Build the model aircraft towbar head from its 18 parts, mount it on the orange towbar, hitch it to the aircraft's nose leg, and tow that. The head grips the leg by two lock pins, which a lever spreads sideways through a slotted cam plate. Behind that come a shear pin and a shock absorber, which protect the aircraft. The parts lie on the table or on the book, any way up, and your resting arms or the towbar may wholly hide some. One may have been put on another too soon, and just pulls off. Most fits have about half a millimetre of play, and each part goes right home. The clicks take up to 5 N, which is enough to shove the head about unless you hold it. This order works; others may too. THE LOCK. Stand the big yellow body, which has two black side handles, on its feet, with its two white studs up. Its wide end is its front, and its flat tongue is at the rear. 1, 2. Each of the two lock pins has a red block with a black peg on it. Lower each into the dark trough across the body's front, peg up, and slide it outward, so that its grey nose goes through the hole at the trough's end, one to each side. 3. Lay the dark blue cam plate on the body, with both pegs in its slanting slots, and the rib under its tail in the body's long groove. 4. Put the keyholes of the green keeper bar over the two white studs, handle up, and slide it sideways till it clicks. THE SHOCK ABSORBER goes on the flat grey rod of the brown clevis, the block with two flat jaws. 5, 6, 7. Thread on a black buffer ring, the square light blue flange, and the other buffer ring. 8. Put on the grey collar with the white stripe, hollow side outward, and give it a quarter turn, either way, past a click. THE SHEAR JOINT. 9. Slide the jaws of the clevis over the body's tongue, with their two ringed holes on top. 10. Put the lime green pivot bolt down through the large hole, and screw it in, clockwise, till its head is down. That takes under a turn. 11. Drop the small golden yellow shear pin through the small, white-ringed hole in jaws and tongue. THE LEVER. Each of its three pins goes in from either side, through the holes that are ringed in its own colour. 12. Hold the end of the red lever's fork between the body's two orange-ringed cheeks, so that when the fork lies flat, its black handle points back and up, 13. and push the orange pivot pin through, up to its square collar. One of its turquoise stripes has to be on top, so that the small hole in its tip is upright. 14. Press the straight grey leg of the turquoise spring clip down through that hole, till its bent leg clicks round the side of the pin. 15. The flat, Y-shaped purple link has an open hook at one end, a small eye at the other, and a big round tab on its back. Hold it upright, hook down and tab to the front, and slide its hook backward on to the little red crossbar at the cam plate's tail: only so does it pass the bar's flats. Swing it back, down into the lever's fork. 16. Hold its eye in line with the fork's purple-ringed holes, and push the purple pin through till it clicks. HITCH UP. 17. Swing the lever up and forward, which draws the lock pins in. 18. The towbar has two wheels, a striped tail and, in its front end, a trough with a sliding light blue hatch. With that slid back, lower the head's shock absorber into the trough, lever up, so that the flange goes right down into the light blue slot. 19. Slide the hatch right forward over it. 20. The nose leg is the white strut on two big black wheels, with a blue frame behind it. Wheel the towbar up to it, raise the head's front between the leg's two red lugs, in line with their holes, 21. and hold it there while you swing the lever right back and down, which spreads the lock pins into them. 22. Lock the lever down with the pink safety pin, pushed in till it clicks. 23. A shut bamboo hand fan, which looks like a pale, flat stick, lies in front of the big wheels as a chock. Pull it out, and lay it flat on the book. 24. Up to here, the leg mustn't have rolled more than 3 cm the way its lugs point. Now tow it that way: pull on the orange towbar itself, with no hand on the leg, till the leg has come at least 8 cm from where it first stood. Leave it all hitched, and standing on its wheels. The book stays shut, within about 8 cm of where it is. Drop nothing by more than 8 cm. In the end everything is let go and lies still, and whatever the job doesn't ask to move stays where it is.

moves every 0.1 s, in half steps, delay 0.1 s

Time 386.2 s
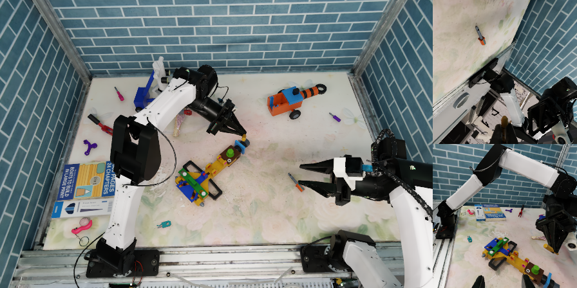C559 R542632312403510523521482596032 L518659355582540458554422532004

hold
R496508499493496495500
R494516499485494492500
R490528497474490482500
